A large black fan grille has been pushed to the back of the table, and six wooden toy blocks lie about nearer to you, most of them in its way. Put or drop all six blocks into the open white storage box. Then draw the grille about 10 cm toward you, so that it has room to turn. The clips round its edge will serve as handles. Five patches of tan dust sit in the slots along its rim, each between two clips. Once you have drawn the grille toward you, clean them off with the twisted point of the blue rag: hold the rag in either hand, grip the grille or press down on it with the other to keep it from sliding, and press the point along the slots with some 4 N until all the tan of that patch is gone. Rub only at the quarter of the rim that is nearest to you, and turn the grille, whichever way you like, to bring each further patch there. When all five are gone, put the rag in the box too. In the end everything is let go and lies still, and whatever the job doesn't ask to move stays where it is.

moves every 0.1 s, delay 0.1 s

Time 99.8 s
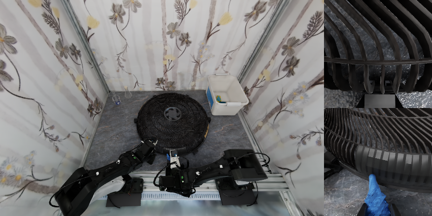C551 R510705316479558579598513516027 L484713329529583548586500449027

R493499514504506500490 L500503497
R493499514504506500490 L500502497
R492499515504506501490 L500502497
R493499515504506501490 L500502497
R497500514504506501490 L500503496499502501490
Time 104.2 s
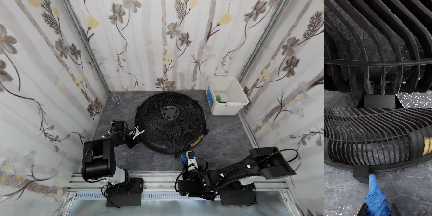C551 R534701314477556579597513519027 L456713352547584528553499416027

R517498502501494500490 L484496535504524500490
R517499502501494500490 L486497535504524500490
R517499503501494499490 L487497535503523500490
R516499503501495499490 L489497535503522501490
R516499504500495499490 L490498534503520501490
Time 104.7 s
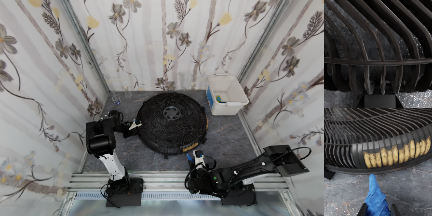C551 R542701315473556579596514523027 L450713365553583517532499405027

R510500502500495499490 L494498522503515500490
R509501502500496499490 L495498520503513500490
R507502502500496498490 L496499519502512500490
R508503502499496498490 L495499523503512500490
R504502501499496499490 L497499517502509500490
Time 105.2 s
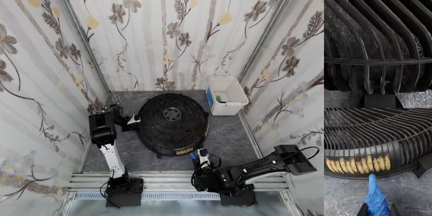C551 R548700317471555578596514526027 L447713375555583507514499401027

R501502500499496499490 L498500514502507500490
R500503499499497498490 L499500514502507500490
R500502499499497499490 L499501515502507501490
R500502498499497499490 L500501515502507501490
R500502498499497499490 L501501513502506501490
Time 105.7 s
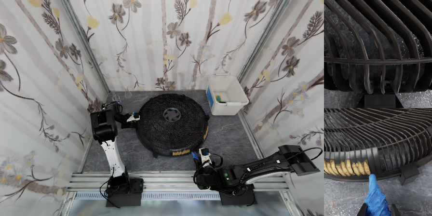C551 R549700318470555578595513527027 L446713378556583504508499400027

R499503498499498499490 L501502513501504500490
R499503498499498499490 L500503514500502500490
R499503498 L500503513
R499503498 L501503510
R498502498 L501503508
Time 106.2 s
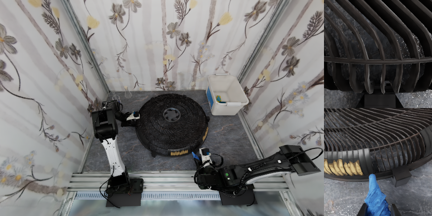C551 R550701318470555578595513528027 L445713381556583502505499400027

R498501499 L501503508
R498500499 L501503508
L501503508
L501503507
L501503505
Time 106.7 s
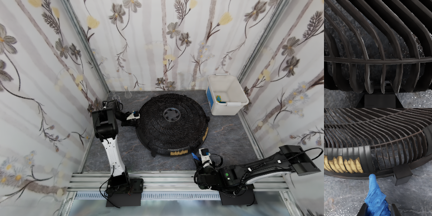C551 R549701317469556577595513529027 L446713382556583501504499400027

L501503504
L500503504
R489499492 L500503503
R479500486500502500490 L500503503
R476501493 L500503503
R479499505500503503490 L500503503
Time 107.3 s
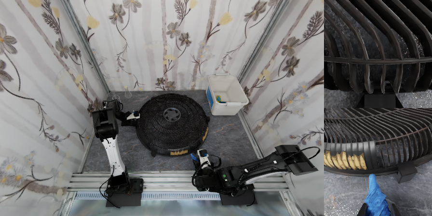C551 R546703315471557577595508530027 L446713382556583501504499400027

R487498512500503506490 L500503503
R489500512500501504490 L500503503
R491504508 L500503503
R493507507 L500503503
R494507505 L500503503
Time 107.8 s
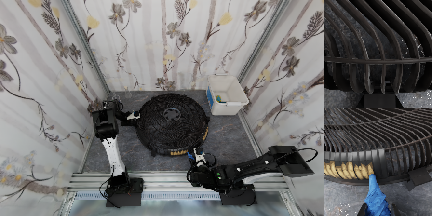C551 R543703319471556578595513527027 L446713382556583502504499400027

R494505503 L501503502
R493505500 L501503501
R492504498499500500490 L501503500
R486503497500502501490 L501503500
R481502495500503501490 L501503500
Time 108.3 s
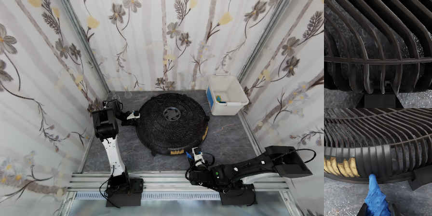C551 R542706320471557577595510528027 L446713383556583502505500400027

R473499494500504503490 L501503500
R469495493500505505490 L501503499
R468492495501505506490 L501503499
R467490496502506506490 L501503499
R468489499502506505490 L501503499
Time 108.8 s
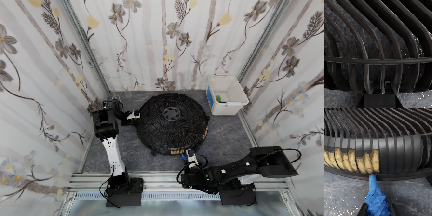C551 R532707317474559577596510525027 L446713383556583503505500400027

R468489500503507504490 L501503499
R469489503503507504490 L501503499
R472490503504506504490 L501503498
R480492504504506503490 L501503498
R481492504504505503490 L501503498
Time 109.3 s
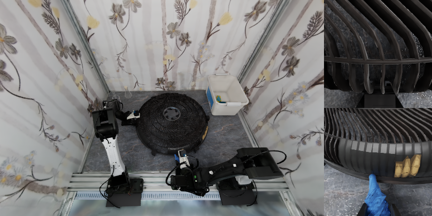C551 R522706316476559577597511522027 L445713383556583503505500400027

R483493506503505503490 L501503498
R487497507503504501490 L501503498
R490499508503504500490 L501503498
R491499508503504500490 L501503498
R491498508503505501490 L501503498
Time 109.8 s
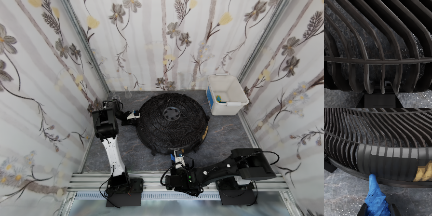C551 R516706317477558578597512520027 L445713383556583503505500400027

R489497508503505501490 L501503498
R489496508503505502490 L501503498
R490495508503505503490 L501503497
R495496508503504503490 L501503498
R497497509503504502490 L501503497
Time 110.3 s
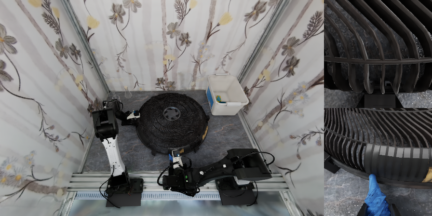C551 R514706317478558578597511519027 L445713383556583503505500400027

R497497509503504502490 L501503497
R500500500500500500490 L501503497
L501503497
L501503497
L501503497
L501503497
L501503498
L501503497
L501503497
L501503497
L501503498
L501503498
L501503498
R504494493 L501503497
R506489486 L501503497
R514485486502502501490 L501503497
R518481490504504504490 L501503497
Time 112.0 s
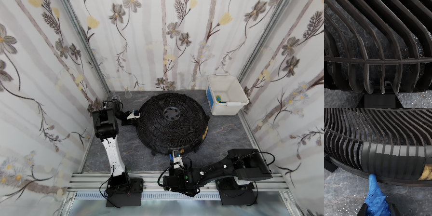C551 R517706315479559578598509519027 L445713383556583503505500400027

R528482497504503505490 L501503497
R539487502504500504490 L501503497
R534494504503499501490 L501503497
R530494505503497502490 L501503497
R527495505503496502490 L501503497
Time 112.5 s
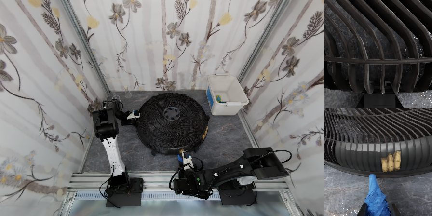C551 R529703314478558579598513518027 L445713383556583503505500400027

R524496506503496501490 L501503497
R518495505503496502490 L501503497
R513495505502496502490 L501503497
R507500509502497501490 L501503497
R498502513502498501490 L501503497
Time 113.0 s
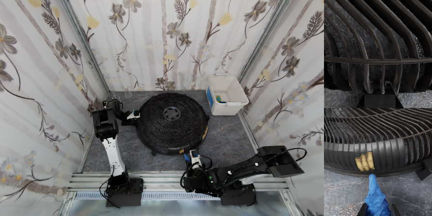C551 R539703316474557578597513522027 L445713383556583503505500400027

R490505513 L501503498
R489507510 L501503498
R489508507500496500490 L501503497
R490507506500497500490 L501503497
R490506503 L501503496
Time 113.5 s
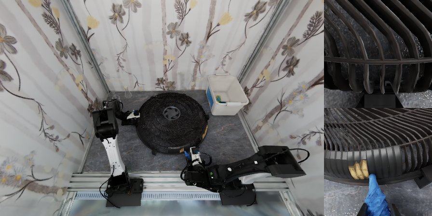C551 R538704321475555579597511523027 L445713384556583504507500400027

R491503500 L501503495
R488500499499499503490 L502503494
R486500498499500503490 L502503494
R485500498499500503490 L501503494
R482498497499500504490 L501503494
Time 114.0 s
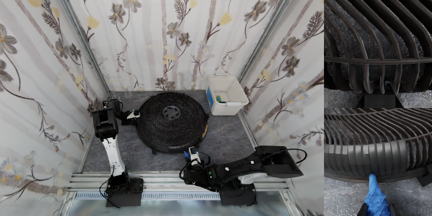C551 R538706321476556579597508524027 L445713384556583504507500400027

R479495496499501506490 L501503494
R479494496499501506490 L501503494
R481493496500501507490 L502503494
R484492498500501507490 L502503494
R486492499500501506490 L502503494
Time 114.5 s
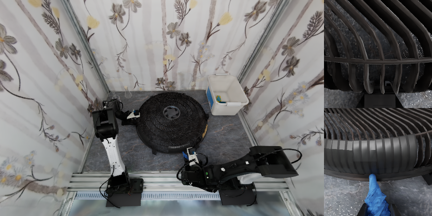C551 R536707321477557579597508523027 L445713384556583504507500400027

R486492500500501506490 L501503494
R500500500500500500490 L501503494
R500500500 L502503494
L502503494
L502503494
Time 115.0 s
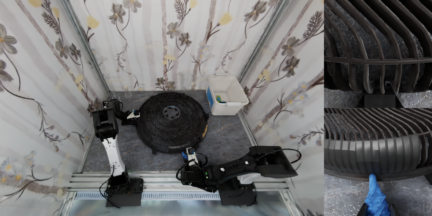C551 R535707321477558578597508523027 L445713384556583504507500400027

L501503494
L501503494
L502503494
L502503494
L501503494
L501503494
L502503494
L502503494
R504496495 L498496499501500500534
R506491488 L495489504503498500534
R509483483501500503490 L492491503502498500529
R508476480501500507490 L487490503503497500500
R508480488500501506490 L481487501502498501500
R507488495500502503490 L476484499502498501500
